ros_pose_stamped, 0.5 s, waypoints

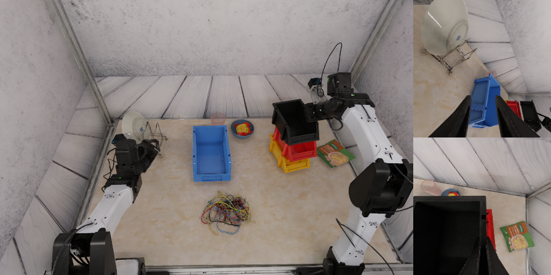R 508 -312 260, 64 10 -76, 17 -99 2, 10. L 403 275 207, 90 -21 -38, 21 -56 80, 39. Camera -140 88 867, 66 -1 -75, -2 -100 0
right_pose: {position: {x: 0.5077, y: -0.3120, z: 0.2605}, orientation: {x: -0.934, y: -0.082, z: -0.347, w: 0.021}}
right_gripper: {position: 0.0097}
left_pose: {position: {x: 0.4030, y: 0.2748, z: 0.2069}, orientation: {x: 0.760, y: 0.333, z: 0.449, w: 0.331}}
left_gripper: {position: 0.0392}

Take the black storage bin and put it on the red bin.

right_pose: {position: {x: 0.5121, y: -0.3153, z: 0.2535}, orientation: {x: -0.935, y: -0.102, z: -0.337, w: 0.042}}
right_gripper: {position: 0.0000}
left_pose: {position: {x: 0.4385, y: 0.3499, z: 0.1986}, orientation: {x: 0.691, y: 0.329, z: 0.463, w: 0.447}}
left_gripper: {position: 0.0396}
